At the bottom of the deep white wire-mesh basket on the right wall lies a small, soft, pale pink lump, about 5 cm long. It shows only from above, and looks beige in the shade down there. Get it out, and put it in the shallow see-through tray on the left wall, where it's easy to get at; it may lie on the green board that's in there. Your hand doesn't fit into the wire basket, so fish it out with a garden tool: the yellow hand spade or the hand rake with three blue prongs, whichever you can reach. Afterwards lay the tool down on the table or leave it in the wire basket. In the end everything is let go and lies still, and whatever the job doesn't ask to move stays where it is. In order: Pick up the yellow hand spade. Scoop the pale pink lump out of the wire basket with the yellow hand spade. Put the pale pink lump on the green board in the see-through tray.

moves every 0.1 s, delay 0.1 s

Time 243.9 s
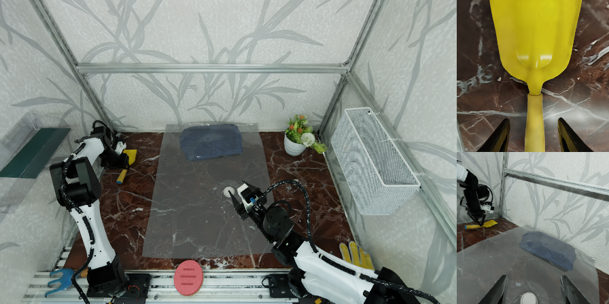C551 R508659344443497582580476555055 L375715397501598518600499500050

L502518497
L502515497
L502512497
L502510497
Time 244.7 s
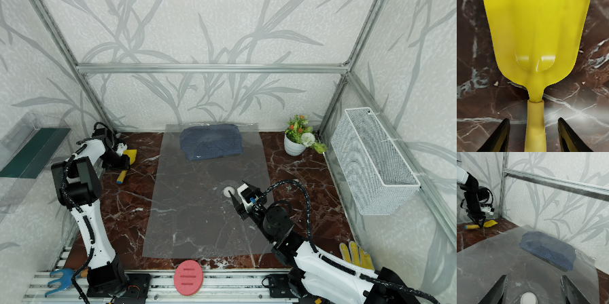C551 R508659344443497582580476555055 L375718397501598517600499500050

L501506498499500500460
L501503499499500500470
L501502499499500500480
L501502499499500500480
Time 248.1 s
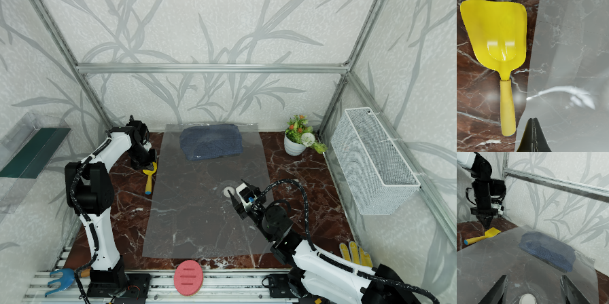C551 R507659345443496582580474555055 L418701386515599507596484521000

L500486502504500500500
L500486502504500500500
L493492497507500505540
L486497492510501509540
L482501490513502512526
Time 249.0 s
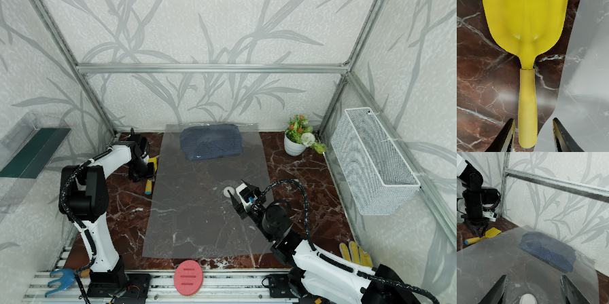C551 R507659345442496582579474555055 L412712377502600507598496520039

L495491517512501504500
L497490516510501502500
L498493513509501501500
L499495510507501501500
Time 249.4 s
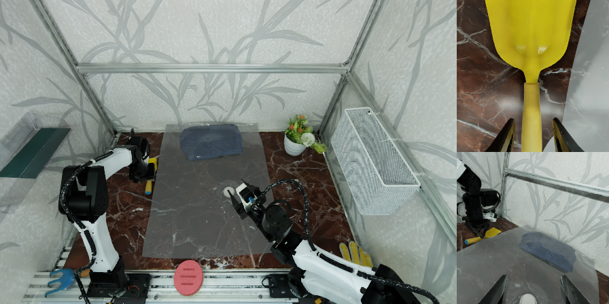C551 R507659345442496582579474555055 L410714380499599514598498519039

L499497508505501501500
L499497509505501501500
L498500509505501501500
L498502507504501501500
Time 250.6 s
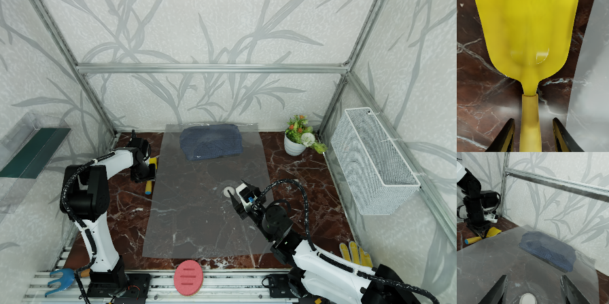C551 R507659345442497582579474555055 L410717382499599517598498518029

L499495503502500500482
L500495502502500500483
L500495501501500500483
L500495501
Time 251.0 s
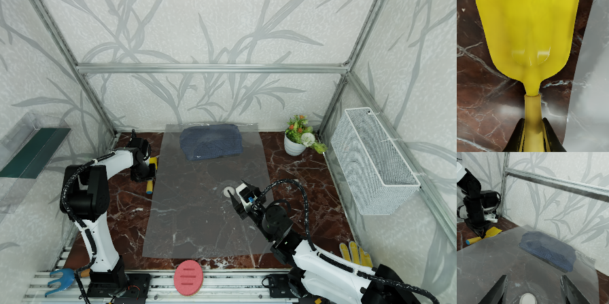C551 R507660345442497582579474555055 L410717383499598518598498518018

L500495501
L500495501
L500495501
L500495501
L500496501
L500496501
L500497501
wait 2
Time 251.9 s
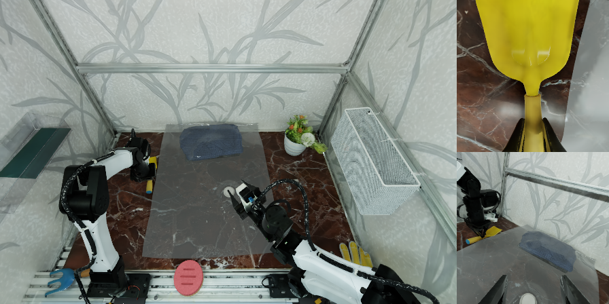C551 R507660345442497582579474555055 L410716383499598518598498517018

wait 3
L500499501501500500514
L500499501501500500513
L500499501501500500511
hold
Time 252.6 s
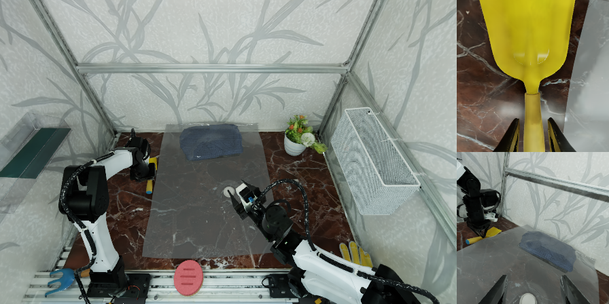C551 R507660345442497582579474555055 L410715383499598519598498518030

L500502501
L500503500
L500505500
L500507499
L500509499
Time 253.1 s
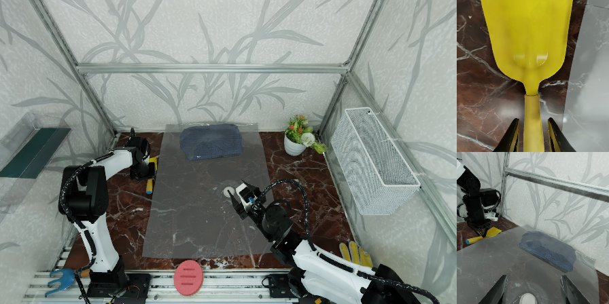C551 R507660345442497582579474555055 L410715383499598520598498517030

L500512497
L500513496
L500515494497500500500
L500515493496500500500
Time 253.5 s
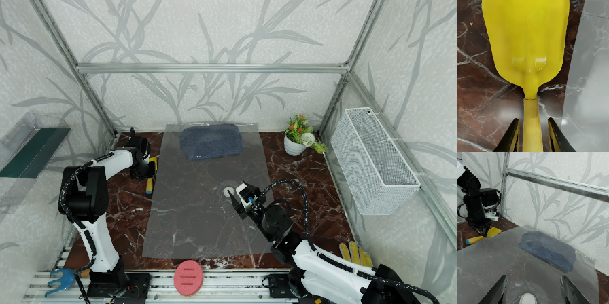C551 R507660345442497582579474555055 L410715385499598522598497517030

L500516493496500500500
L500517493496500500500
L500518493496500500500
L500519492496500500500
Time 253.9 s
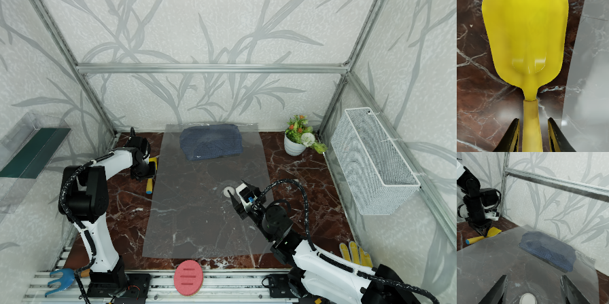C551 R507660345442497582579474555055 L410715385499597523598497517030

L500519492495500500500
L500519492495500500500
L500519492495500500500
L500520492495500500500
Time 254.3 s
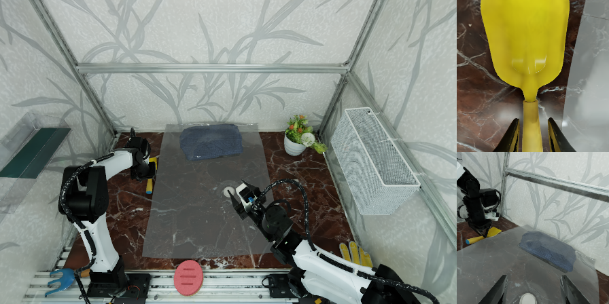C551 R507660345442497582579474555055 L410716385499597523598497517030

L500521492495500500500
L500523491495500500500
L500523491494500500500
L500523490494500500500
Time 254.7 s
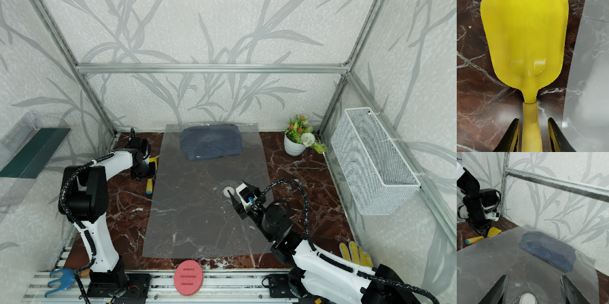C551 R507660345442497582579474555055 L410716385499597524598497517030

L500521491494500500500
L500521491494500500500
L500522491494500500500
L500522491494500500500
L500519491495500500500
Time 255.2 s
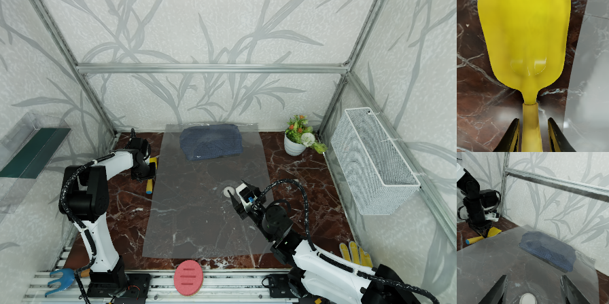C551 R507660345442497582579474555055 L410718385499597523598497517030

L500511493496500500500
L500503498
L500500500
hold
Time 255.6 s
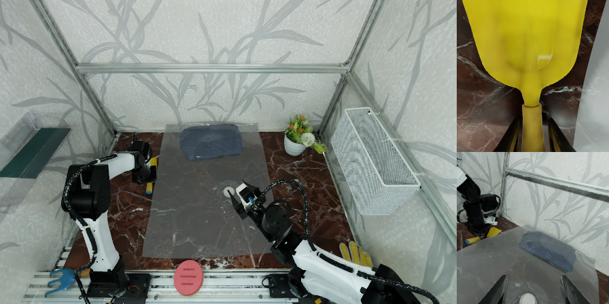C551 R507660345442497582579474555055 L410721383498598519598498517030

L500499500
L501498500
L501497499
L501496499
L500495499
L500495499
L501494499
L501493499
L501493499
L500493499
L500493500500500500470
L501493500500500500470
L501493501501500500479
L501493502501500500479
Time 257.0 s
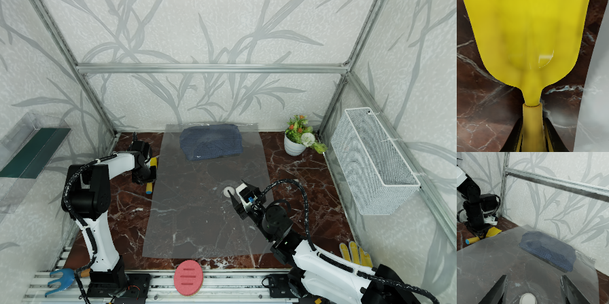C551 R507660345442497582579474555055 L410721383498598519598499517021

L500493502502500500479
L500494502
L500494503
L500494503
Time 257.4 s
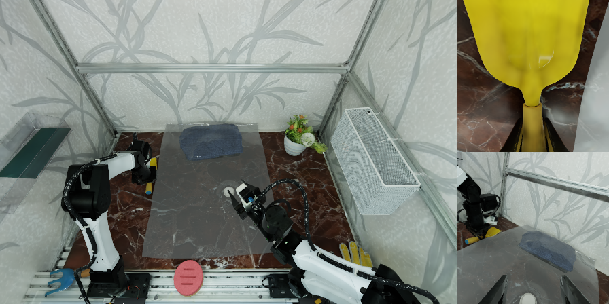C551 R507660345442497582579474555055 L410721382498598517598499517021

L500495503
L500495503
L500496502
L500499502
hold
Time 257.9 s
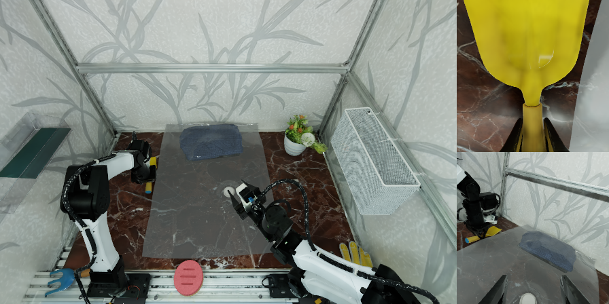C551 R507660345442497582579474555055 L410719382498598519598499517021

L500502501
L500502500
L500502499
L500502499
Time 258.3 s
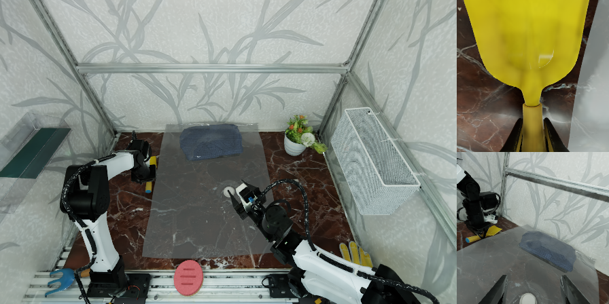C551 R507660345442497582579474555055 L410719383498598520598499517021

L500502499
L500502498
L500502499
L500502499
hold
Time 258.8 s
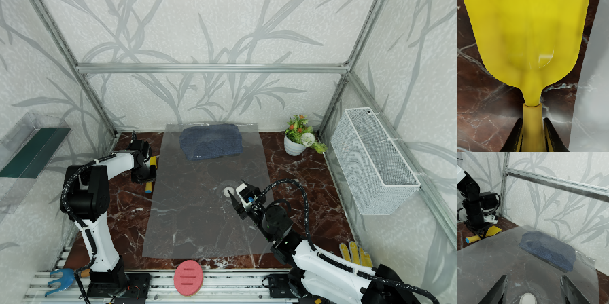C551 R507660345442497582579474555055 L410719383498598520598499517021

hold
R499501500 L502486499
R498501501 L503471499499499499490
R497501501 L503467499
R496501501 L510457502501498497490
R495501501 L519454499501497496490
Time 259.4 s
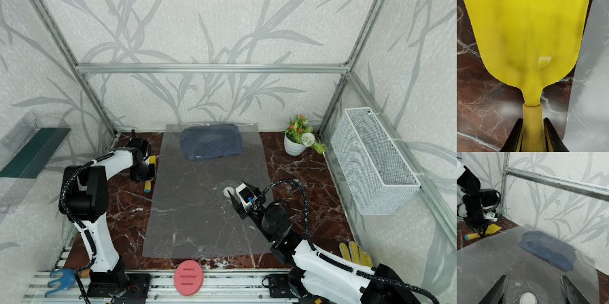C551 R507660345442498582579474555055 L410715382498598518598499518021

R496499502 L519463496500497495490
R496498502502500502500 L526468492499495494490
R496498501 L530471490498493492490
R495497501 L533472490498492492490
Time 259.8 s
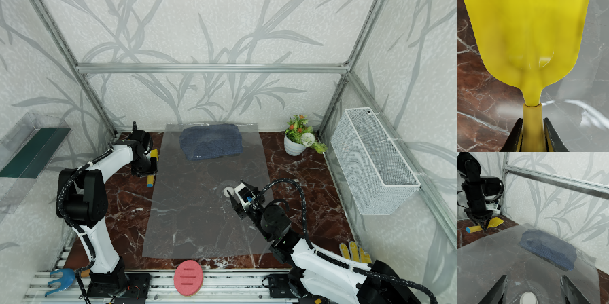C551 R507661346443498582579474555055 L417705382501598519598495519021

R495497501 L537470491499492490490
R495497500 L539470491499491490490
R495497500 L540470491499490489490
R495497500 L541471491499489489490
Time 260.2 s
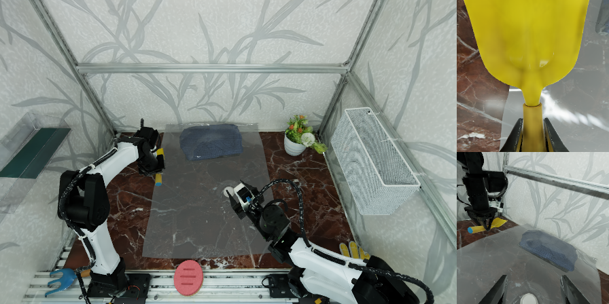C551 R506662346443497582580474555055 L428698379507598518596488525021

R494498501502499501500 L542472490499489489490
R494498501 L542473489499489488490
R495497500 L530478493500491491490
R495496500502499502500 L530478493500491491490
